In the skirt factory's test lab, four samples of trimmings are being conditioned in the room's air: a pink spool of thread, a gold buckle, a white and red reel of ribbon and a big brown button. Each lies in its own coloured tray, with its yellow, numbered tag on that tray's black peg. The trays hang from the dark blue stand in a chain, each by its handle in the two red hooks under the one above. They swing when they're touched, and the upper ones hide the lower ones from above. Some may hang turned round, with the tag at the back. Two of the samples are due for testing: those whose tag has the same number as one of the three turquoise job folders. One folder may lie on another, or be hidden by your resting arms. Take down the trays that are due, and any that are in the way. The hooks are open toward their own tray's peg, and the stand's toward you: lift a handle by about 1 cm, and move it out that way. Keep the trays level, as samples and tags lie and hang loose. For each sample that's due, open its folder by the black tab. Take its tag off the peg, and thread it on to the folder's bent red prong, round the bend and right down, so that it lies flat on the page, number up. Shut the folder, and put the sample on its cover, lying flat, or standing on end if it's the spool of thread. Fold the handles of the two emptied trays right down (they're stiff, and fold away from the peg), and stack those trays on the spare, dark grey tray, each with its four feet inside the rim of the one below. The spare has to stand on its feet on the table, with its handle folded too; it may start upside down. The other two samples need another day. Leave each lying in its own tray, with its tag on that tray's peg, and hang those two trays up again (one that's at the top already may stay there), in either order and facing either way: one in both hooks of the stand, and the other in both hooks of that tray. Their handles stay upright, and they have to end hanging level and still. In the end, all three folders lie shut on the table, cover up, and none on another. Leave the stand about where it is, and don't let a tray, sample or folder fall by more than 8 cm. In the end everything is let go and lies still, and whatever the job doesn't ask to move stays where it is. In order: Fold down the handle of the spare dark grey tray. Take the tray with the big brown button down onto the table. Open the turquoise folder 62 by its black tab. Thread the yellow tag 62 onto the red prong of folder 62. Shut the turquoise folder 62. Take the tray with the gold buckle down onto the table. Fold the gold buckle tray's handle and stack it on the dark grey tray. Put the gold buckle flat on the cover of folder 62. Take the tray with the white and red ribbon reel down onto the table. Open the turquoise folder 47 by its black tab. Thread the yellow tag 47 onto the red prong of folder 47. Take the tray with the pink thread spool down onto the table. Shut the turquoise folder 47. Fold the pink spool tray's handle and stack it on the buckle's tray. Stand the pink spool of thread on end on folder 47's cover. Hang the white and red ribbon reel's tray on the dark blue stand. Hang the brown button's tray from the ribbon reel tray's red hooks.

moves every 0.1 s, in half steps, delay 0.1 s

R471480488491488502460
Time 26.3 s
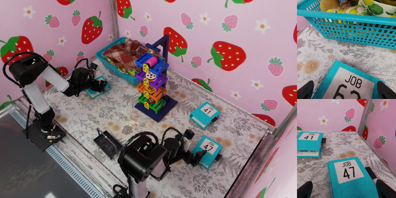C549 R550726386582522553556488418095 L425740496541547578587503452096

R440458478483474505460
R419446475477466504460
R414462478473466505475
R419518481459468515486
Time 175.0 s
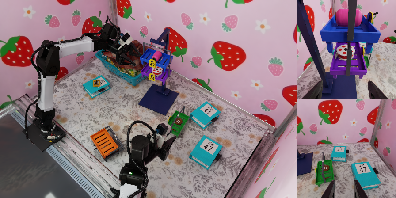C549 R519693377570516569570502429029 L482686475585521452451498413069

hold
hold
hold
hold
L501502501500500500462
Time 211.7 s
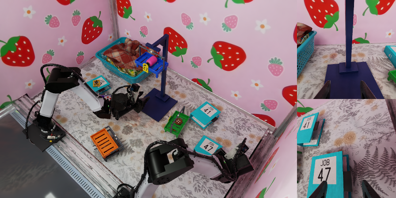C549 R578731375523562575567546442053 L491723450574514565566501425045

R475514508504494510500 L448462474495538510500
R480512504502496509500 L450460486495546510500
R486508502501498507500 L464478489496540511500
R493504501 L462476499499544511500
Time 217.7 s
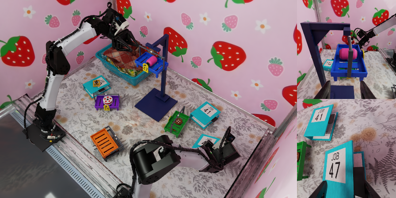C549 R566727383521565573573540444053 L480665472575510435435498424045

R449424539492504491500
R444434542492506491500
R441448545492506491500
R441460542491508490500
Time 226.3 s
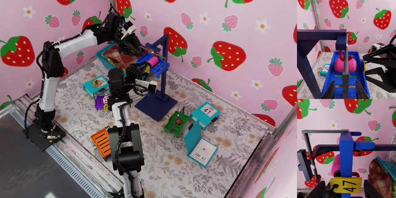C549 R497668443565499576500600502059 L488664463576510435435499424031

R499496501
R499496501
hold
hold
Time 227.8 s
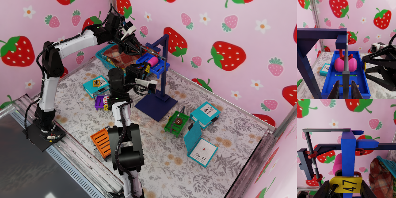C549 R496667443564498577500600503043 L488665463576510435435499424015

R501502499500500500492 L500500500500500500494
R501502499500500500492 L500500500500500500495
R501502499500500500495 L500500500500500500495
R494498490500500500506 L500500500500500500495
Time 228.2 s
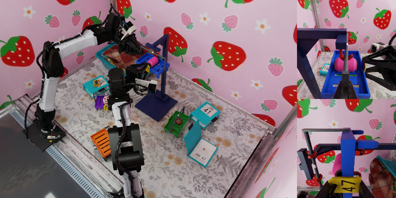C549 R496667443564498577500600503042 L488665463576510435435499424008

R487496482 L500500500500500500495
R482492473 L500500500500500500495
R478488466 L500500500500500500506
R469482453
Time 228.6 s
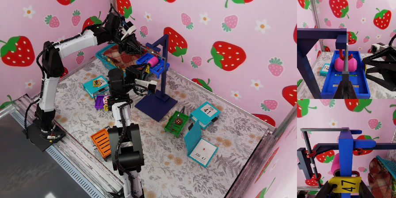C549 R496668443564498577500600503042 L488665463576510435435499424008

R465484445
R470490441486498493500
R477494443475494487500
R495498437463490479500
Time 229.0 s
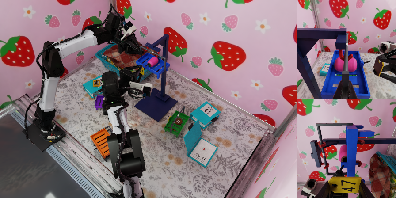C549 R490665437562498579500600503042 L488665463576510435435499424008

R505508434456486475500
R517520429449482473500
R527528428445480471500
R540538427445480471500
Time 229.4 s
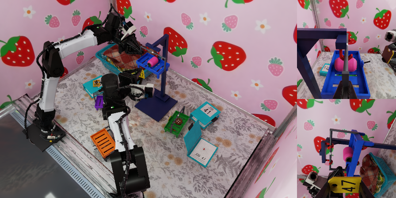C549 R492661425556505583511598486042 L488665463576510435435499424008

R546544425445480471500
R532546442453482477500
R530548447455480479500
R533552447455480479500
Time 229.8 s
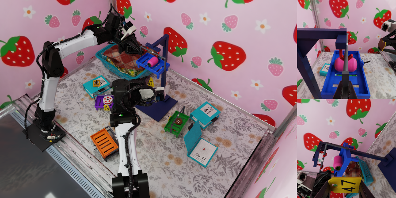C549 R500661416553514584522593471042 L488665463576510435435499424008

R539552444456482480500
R540548440460480482500
R540548440463478482500
R543554440460478482500
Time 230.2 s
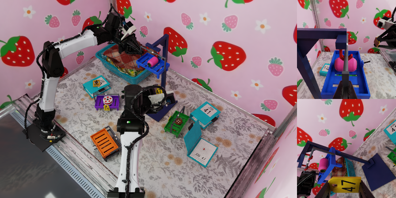C549 R511666407550525583533583456042 L488665463576510435435499424008

R540556443460478482500
R537556448461476483500
R538560450463474485500
R518546466472476490500
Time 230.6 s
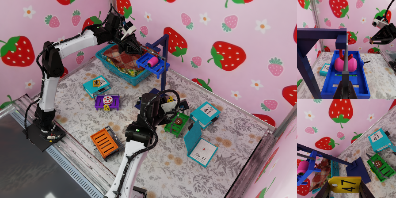C549 R522671397549535580541572444042 L488665463576510435435499424008

R515548471474476488500
R516550470474474488500
R538556458472478487500
R523542469478482490500
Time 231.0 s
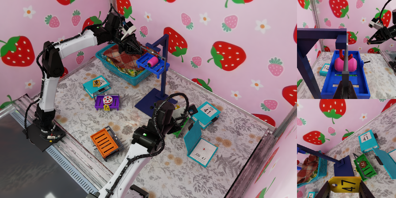C549 R528677392546541579548563439042 L488665463576510435435499424008

R517546477478478490500
R518554481475476490500
R539570468472480490500
R524558476478484493500
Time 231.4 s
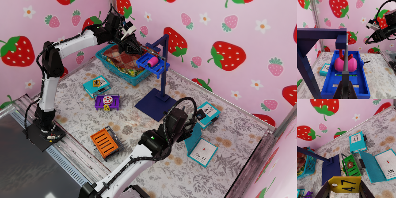C549 R535682387545547576554554435042 L488665463576510435435499424008

R518558481479480492500
R521558484479478489500
R534570478477480489500
R525554486484484491500
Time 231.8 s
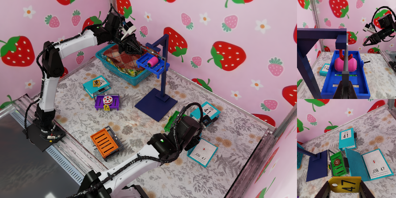C549 R542693382543556571560542432042 L488665463576510435435499424008

R523550493484482488500
R526552493484482485500
R538568488481484485500
R527556492487486488500
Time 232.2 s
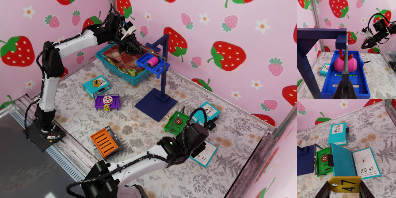C549 R546701380541560569565534432042 L488665463576510435435499424008

R523554499487486488500
R525556502487484485500
R531572499484486485500
R521556497488490489500
